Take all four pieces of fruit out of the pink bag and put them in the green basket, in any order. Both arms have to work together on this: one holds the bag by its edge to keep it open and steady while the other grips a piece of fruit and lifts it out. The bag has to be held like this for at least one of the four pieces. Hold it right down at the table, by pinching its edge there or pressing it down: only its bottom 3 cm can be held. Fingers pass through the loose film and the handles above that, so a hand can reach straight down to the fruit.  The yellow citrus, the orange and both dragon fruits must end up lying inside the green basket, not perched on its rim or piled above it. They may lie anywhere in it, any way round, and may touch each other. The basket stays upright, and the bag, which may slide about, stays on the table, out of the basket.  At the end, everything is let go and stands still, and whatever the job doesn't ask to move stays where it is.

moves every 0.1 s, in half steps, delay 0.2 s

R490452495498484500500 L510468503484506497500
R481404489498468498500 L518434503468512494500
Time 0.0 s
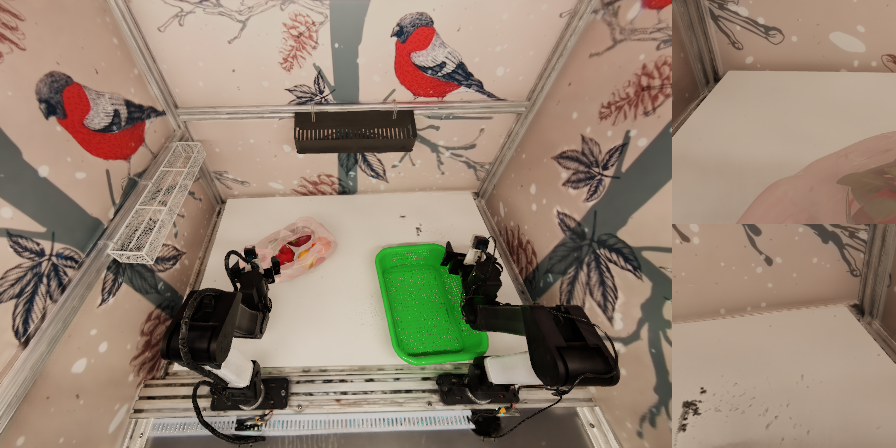C552 R601686374518517597598501482095 L433693370474520595597508525094

R467378488496454496500 L526400508459516491500
R455394489488446495500 L530410506447518490500
R439458486468442492500 L531466492422520491500
R435496481461440491500 L529496480412520492500
R435498477463442489500 L528486474418520490500
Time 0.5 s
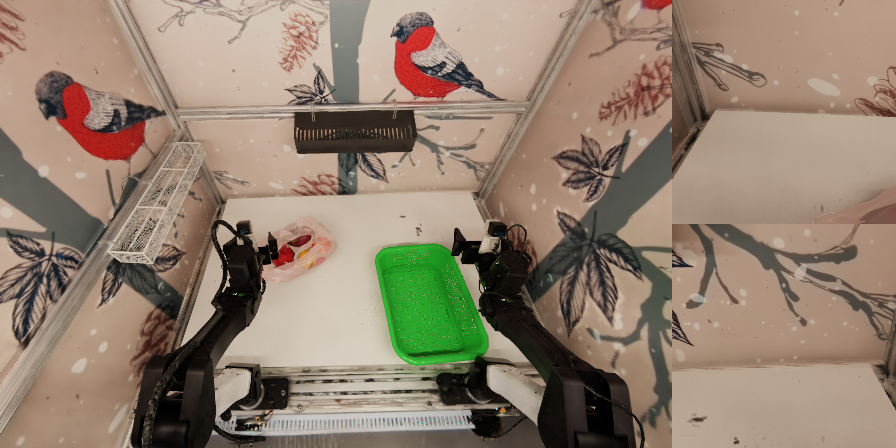C552 R598662372498513599600498503095 L437667375483530594599507516094

R440488476471444490500 L528472472426520491500
R450486476478454492500 L522488471438516492500
R454486477480456493500 L522482469442514492500
R454488477480456493500 L522472469442516492500
R461486481482462493500 L518464475452514495500
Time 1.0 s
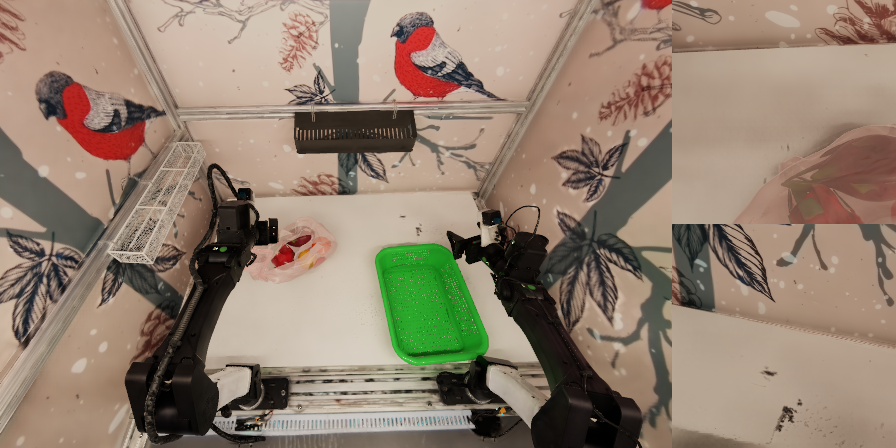C552 R589659369470530591594495533095 L442657375495562578600505503094

R457484479482458493500 L516462475460512495500
R454486475479454490500 L514474467460512495500
R450482474477448490500 L510488473468510498500
R446482468477444490500 L506498476480506499500
R456494469480458495500 L500510474486504501500
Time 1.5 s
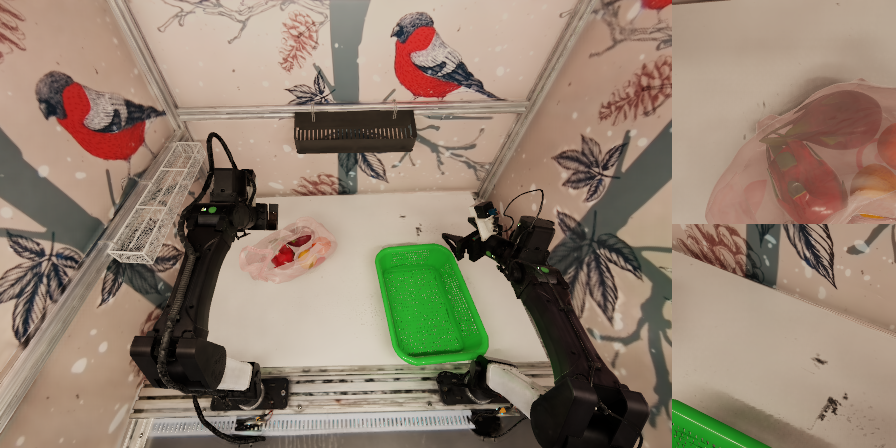C552 R582654368452541578583493555095 L445647375503577563600500495094

R456500465480460495500 L499504482492502501500
R458500463480464497500 L499498490
R458492469482462497500 L498496494
R466494472486470499500 L498494496
R468496472486474499500 L498492500
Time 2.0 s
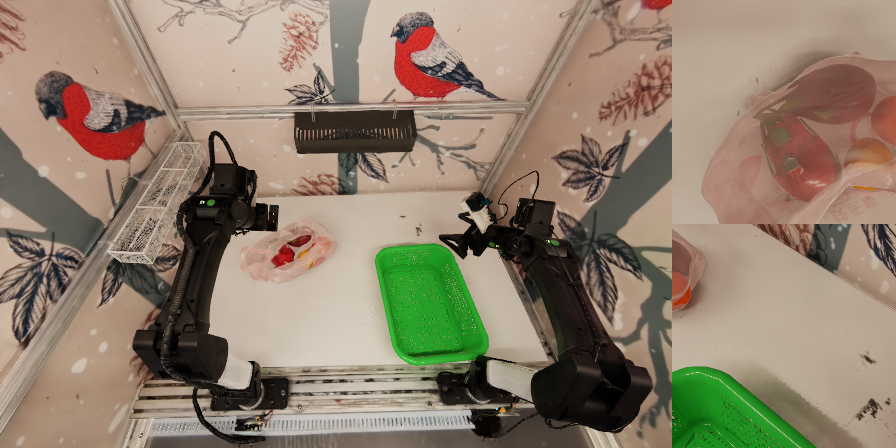C552 R577652366439550561568494573095 L445649372503582558600500494094

R470496472486476501500 L498490502
R470490476488476501500 L500492502
R470490476488476501500 L500496502
R470492474486476501500
R474492476488480503500
